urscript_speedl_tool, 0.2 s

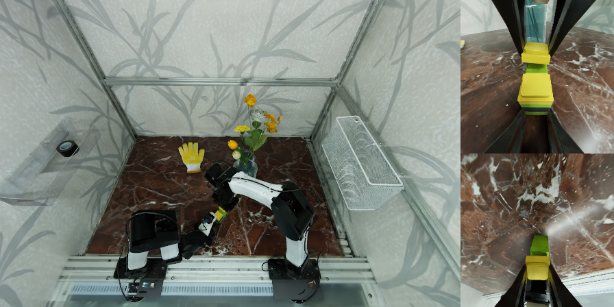R -31 805 353, -13 99 1, 79 10 -60, 30. L -70 874 303, 55 41 73, 80 1 -60, 31. Camera 886, 0 77 64, 100 0 0

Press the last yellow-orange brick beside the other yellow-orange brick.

speedl(in_tool([-0.001, 0.001, 0.002, -0.03, -0.01, 0.00]), a=5) # right
rq_move(205) # right
speedl(in_tool([0.010, -0.003, -0.001, 0.04, 0.09, -0.03]), a=5) # left
rq_move(204) # left
